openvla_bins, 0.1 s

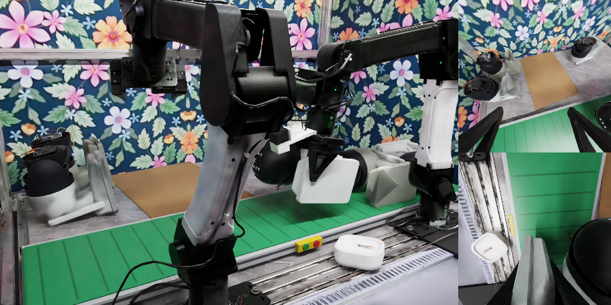R 171 42 806, -18 96 23, -43 -29 86, 39. L -171 -127 798, -20 34 92, 97 -6 24, 96. Camera 411, 1 -96 -27

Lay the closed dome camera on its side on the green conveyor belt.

128 136 129 128 128 125 0 128 128 128 128 128 128 254
